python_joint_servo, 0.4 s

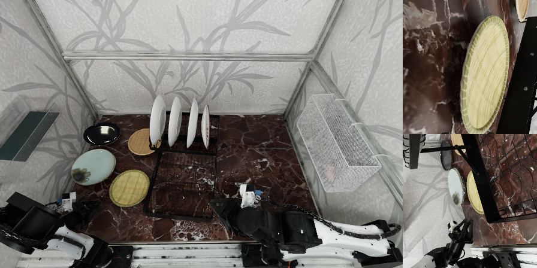R joints 84 34 43 -43 29 108, 104 -95 254, 56 67 -49, -32 -37 -87, 28. L joints 69 92 30 -53 58 34, 180 370 59, 70 -52 -49, 33 -37 87, 26. Camera -114 -41 887, 63 -2 -78, -1 -100 1
right.servo_j([1.469, 0.599, 0.752, -0.743, 0.512, 1.892])
right.gripper.move(0.028)
left.servo_j([1.197, 1.607, 0.522, -0.920, 1.007, 0.593])
left.gripper.move(0.026)

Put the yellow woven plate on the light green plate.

right.gripper.move(0.029)
left.servo_j([1.153, 1.632, 0.510, -0.967, 1.042, 0.583])
left.gripper.move(0.027)
